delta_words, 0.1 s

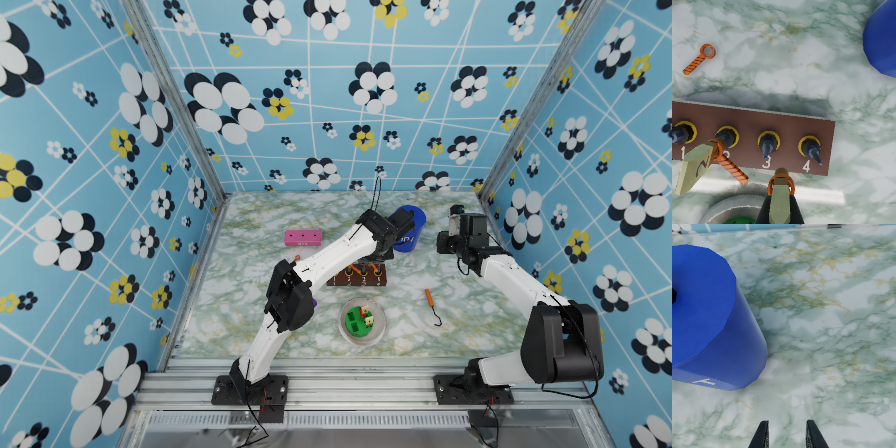R 347 733 527, -5 67 74, 100 7 1, 21. L 103 724 454, -1 93 36, 99 -3 11, 8. Camera 884, 0 78 62, 100 1 0

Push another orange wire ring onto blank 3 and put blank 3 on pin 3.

R right 8 down 13 near 13 tipnear 2 cw 1 tipright 4 open 1 L left 12 up 3 away 5 tipaway 2 ccw 1 tipleft 2 close 8
